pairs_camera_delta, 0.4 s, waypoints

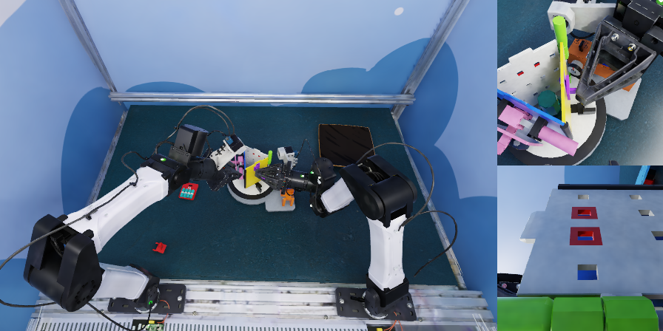R 34 23 847, -98 -19 11, -1 55 84, 9. L -40 15 785, 67 6 74, 48 72 -49, 29. Camera 847, 0 -57 -82

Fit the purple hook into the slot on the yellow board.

R: position x=-1 y=-2 z=+3 rotation rx=+6.9 ry=+10.8 rz=-6.7 grip=-9 | L: position x=+0 y=+0 z=+0 rotation rx=-0.1 ry=+0.0 rz=+0.1 grip=+1
